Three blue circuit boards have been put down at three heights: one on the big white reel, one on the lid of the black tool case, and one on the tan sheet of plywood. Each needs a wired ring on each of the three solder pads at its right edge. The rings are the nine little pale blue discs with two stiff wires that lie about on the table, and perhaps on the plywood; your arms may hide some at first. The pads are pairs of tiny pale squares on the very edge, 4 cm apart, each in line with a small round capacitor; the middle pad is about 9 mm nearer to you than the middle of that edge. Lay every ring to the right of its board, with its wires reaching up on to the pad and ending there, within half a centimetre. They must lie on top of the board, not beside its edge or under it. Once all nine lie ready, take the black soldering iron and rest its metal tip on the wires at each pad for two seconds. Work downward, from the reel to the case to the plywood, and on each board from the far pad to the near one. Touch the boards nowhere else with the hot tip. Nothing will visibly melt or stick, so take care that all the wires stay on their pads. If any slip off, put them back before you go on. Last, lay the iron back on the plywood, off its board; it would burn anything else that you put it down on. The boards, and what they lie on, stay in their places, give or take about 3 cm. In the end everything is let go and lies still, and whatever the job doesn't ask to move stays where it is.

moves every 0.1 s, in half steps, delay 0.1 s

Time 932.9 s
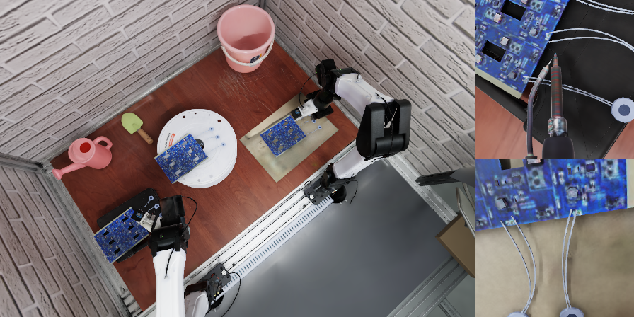C577 R573717345495600498456499590036 L434702234451587498539524589027

L474474506507498520490
L474474506505498520490
L478480504503498518490
L484486501501498512490
L488492501501498508490
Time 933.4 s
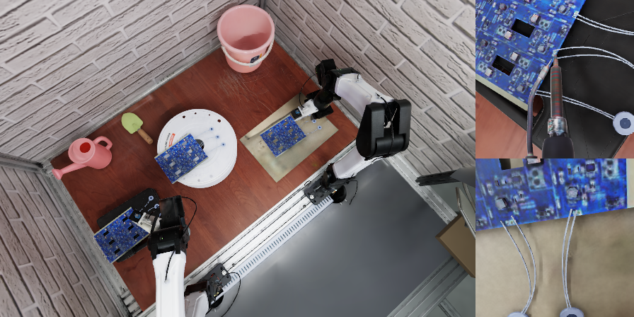C577 R573717345495600498456499590036 L431700235446584500537524590027

L494494500
hold
hold
hold
hold
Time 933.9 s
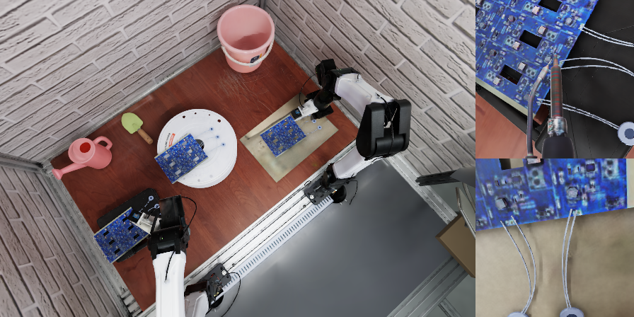C577 R573717345495600498456499590036 L430699235444583500536525590027

L503482482
L503464462
L506450443
L507448431
L506470445492502497490
L505492464488502495490
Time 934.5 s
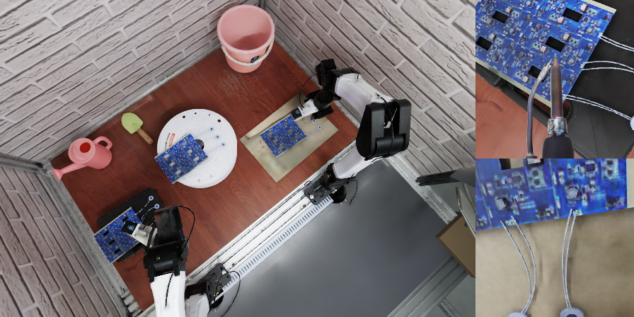C577 R573717345495600498456499590036 L431690229442582504535520592027

L505508480486504495490
L503510490490502495490
L503510492492502497490
L502510494492502497490
L502508494492502497490
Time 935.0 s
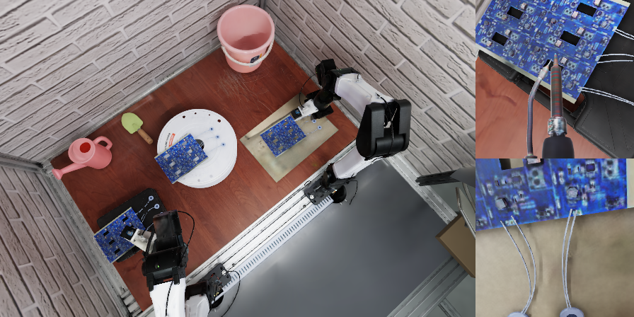C577 R573717345495600498456499590036 L431689226443582503535522591027

L502508496494502496490
L502504498
hold
hold
hold
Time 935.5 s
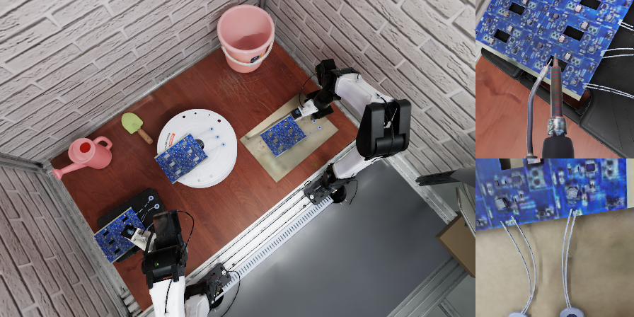C577 R573717345495600498456499590036 L431690225443582500536525590027

hold
hold
hold
L524502520506502500490
L547502541510506499490
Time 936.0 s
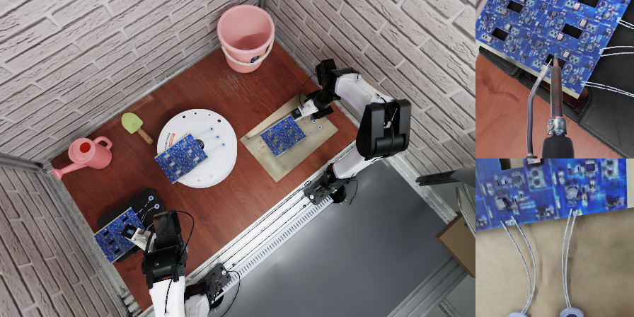C577 R573717345495600498456499590036 L431690225444583500537524590027

L543502539508506499490
L547500543512504499490
L551500544514502499490
L564500553516504499490
L568500559518504499490
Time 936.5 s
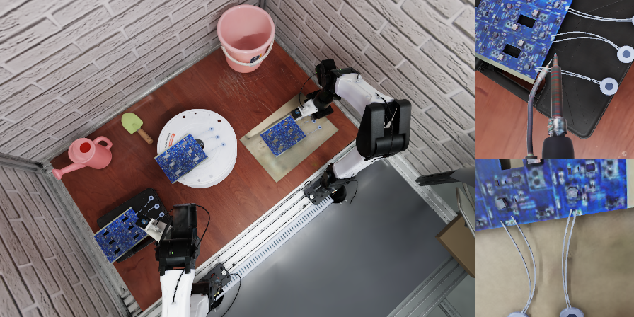C577 R573717345495600498456499590036 L441691234446583508544520588027

L566500557518502501490
L566500557520502501490
L566500559520504501490
L565498561522504502490
L565496565522504502490
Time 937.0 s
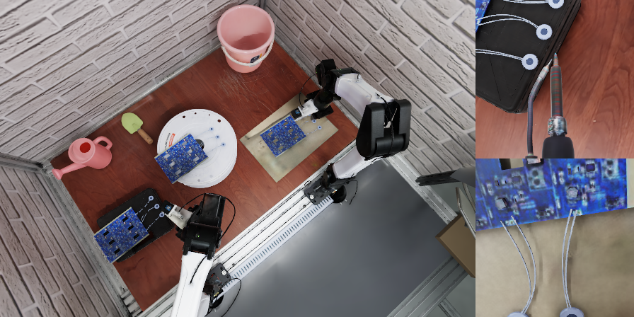C577 R573717345495600498456499590036 L456692245448584518551513585027

L565496567522504504490
L563496568522504504490
L563496568524506504490
L563496568524506504490
L565494569524506504490
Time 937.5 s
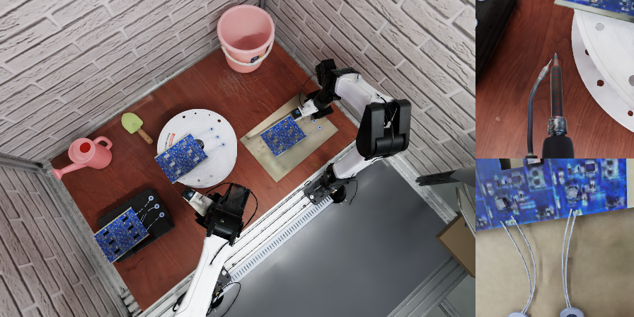C577 R573717345495600498456499590036 L470693257451582529557505582027

L567494571524506504490
L567494569525506506490
L567494567525506506490
L567494567525506506490
L567494569525508506490
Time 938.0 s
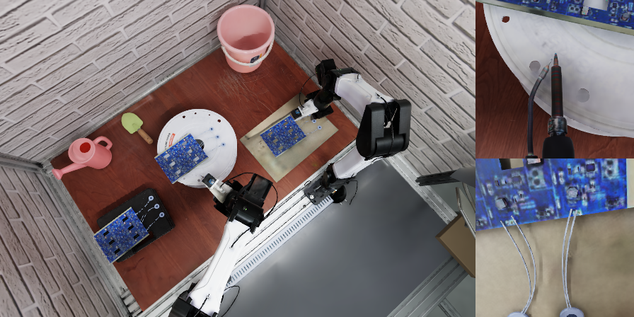C577 R573717345495600498456499590036 L484694269453578540562498578027

L567494569525508506490
L569494569525508506490
L569494567525508506490
L571494567525508506490
L571494567523508506490
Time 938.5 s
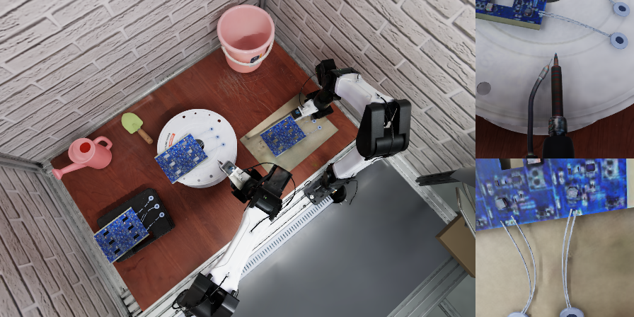C577 R573717345495600498456499590036 L497694281455573551567491573027

L571494567523508506490
L571494567523510508490
L566504559523510510490
L562514556521510511490
L556536548519508509490
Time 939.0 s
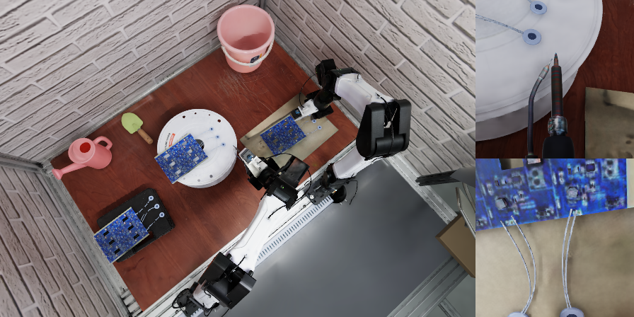C577 R573717345495600498456499590036 L510696293457567560572485568027

L549550545517506507490
L545562541517506507490
L547564541519506507490
L536540531516504505490
L534536528516504503490
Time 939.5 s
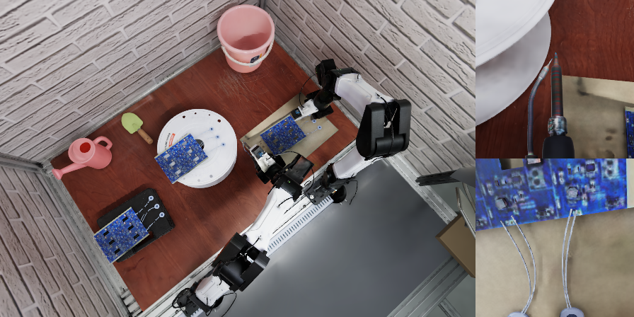C577 R573717345495600498456499590036 L518709300457563565575485564027

L532530526516504503490
L532532526516504503490
L527526518512502505490
L523524512510502503490
L519516511512500503490
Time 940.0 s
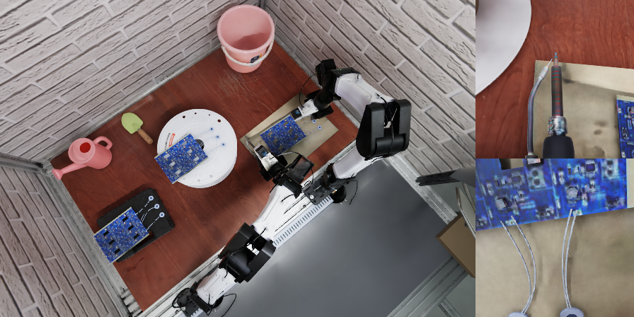C577 R573717345495600498456499590036 L521717303458561568576483562027

L517514509512500503490
L515518507510500503490
L514520505508502503490
L512520503508502505490
L512522501506502506490
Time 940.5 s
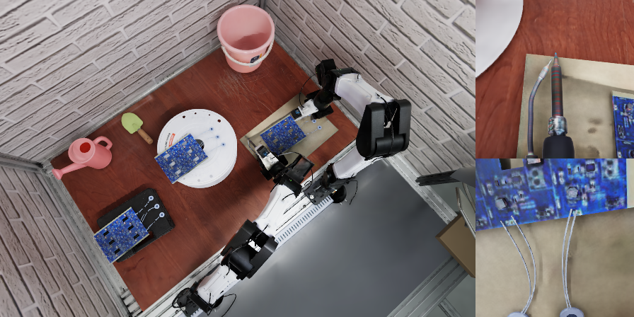C577 R573717345495600498456499590036 L523719305459559569576480562027

L510526499504500506490
L508524495504500506490
L508516495504500506490
L508506497506500504490
L508504497506500504490
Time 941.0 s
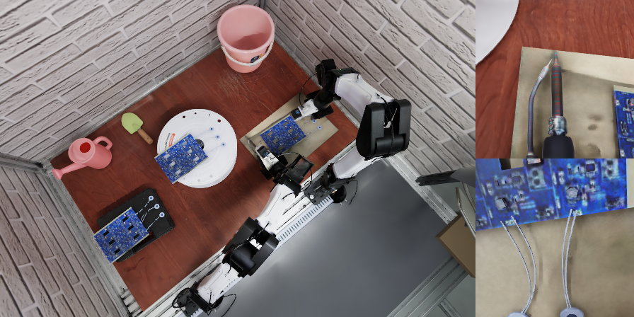C577 R573717345495600498456499590036 L523722306459559570577481561027

L508504495506500506490
L506504496504500506490
L506506494504500506490
L500508496
L496508496
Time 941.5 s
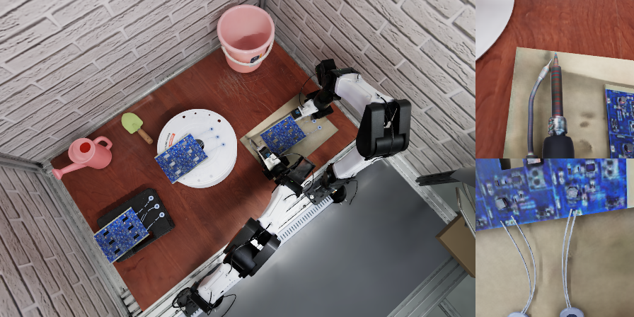C577 R573717345495600498456499590036 L525722305459557571577480561027

L494506498
L496504498
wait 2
L498506500
L500512500
L500514500
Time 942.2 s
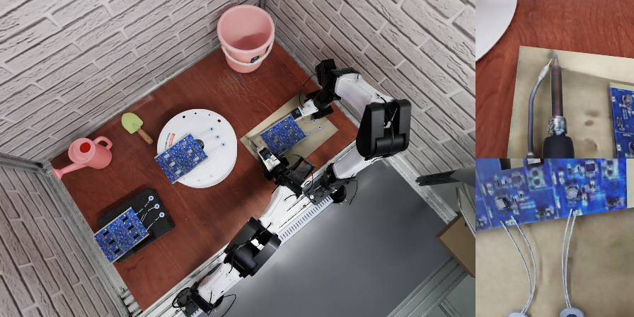C577 R573717345495600498456499590036 L524723305458556571577481561027

L498516500
L500510500498500498514
L500504500500500498514
L500500502500500498512
hold
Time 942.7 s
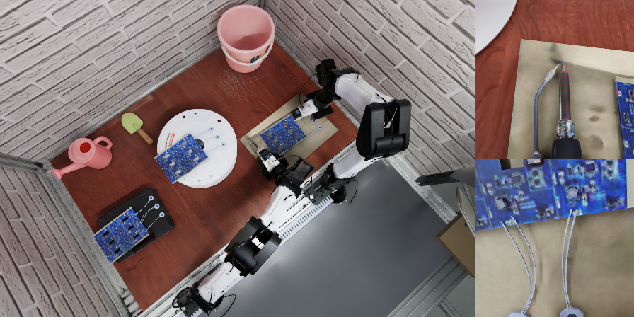C577 R573717345495600498456499590036 L524725305457556571577481561039

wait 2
L500486500
L502470500
L502444500
L502418502
L504418504
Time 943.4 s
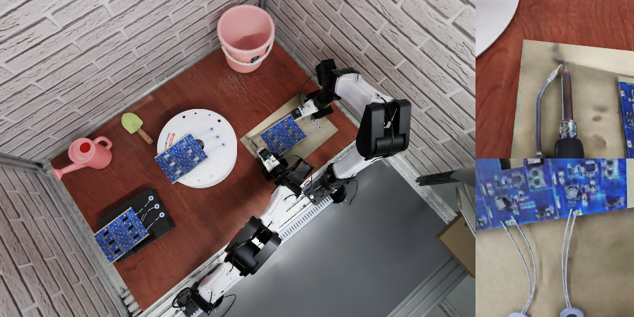C577 R573717345495600498456499590036 L523724304457556571577483561039

L506424506504500494500
L506440506506500494500
L506454506504500494500
L504458506504500494500
L506458506506500494500
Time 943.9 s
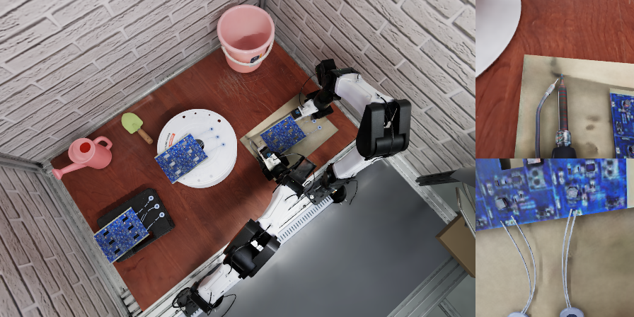C577 R573717345495600498456499590036 L523720304456556570577484561039

L509460507505500492500
L506468506506500494500
L504484504504500494500
hold
L502510498
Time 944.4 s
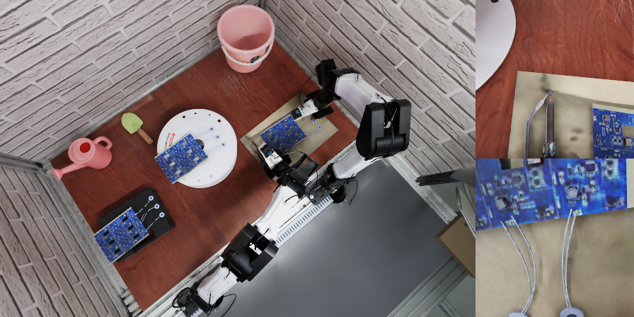C577 R573717345495600498456499590036 L524713305458555572577480561039

L500512498
L500512498
L500510498
L500510496
L498510496
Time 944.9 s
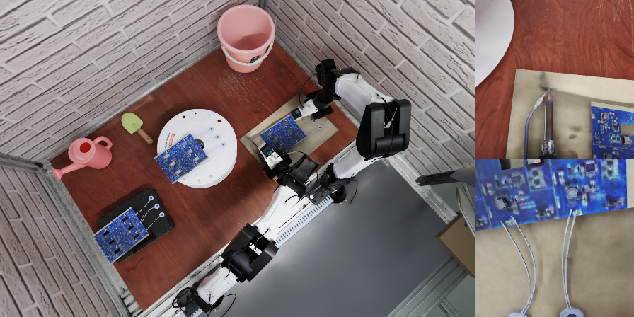C577 R573717345495600498456499590036 L524713305458556572577480561039

L496510496
L496510498
L498508498
L500506498
L500506498
L498506498
L498504500
hold
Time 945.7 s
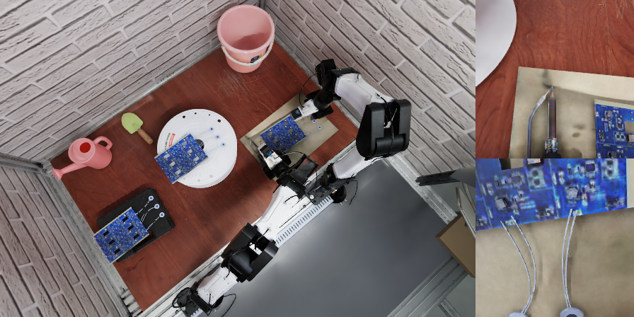C577 R573717345495600498456499590036 L524714305458556571577480561039

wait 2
L477486492499496492500
L453472481497490482500
L438452472498484474500
L432424477502480466500
L434416477503478464500
